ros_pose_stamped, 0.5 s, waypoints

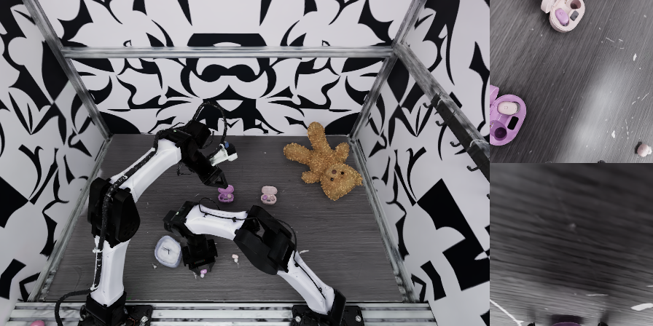R 138 66 16, -36 -7 -93, 30 -95 -4, 35. L 376 8 157, -8 -58 -81, -82 -42 38, 25. Camera -116 -61 891, 62 -1 -78, 0 -100 1
right_pose: {position: {x: 0.1380, y: 0.0664, z: 0.0158}, orientation: {x: 0.971, y: 0.155, z: -0.184, w: 0.008}}
right_gripper: {position: 0.0349}
left_pose: {position: {x: 0.3758, y: 0.0081, z: 0.1570}, orientation: {x: 0.835, y: -0.456, z: 0.107, w: 0.289}}
left_gripper: {position: 0.0254}

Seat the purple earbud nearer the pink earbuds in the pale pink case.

right_pose: {position: {x: 0.1401, y: 0.0675, z: 0.0154}, orientation: {x: 0.971, y: 0.156, z: -0.180, w: 0.007}}
right_gripper: {position: 0.0358}
left_pose: {position: {x: 0.3754, y: 0.0073, z: 0.1575}, orientation: {x: 0.834, y: -0.457, z: 0.105, w: 0.292}}
left_gripper: {position: 0.0244}
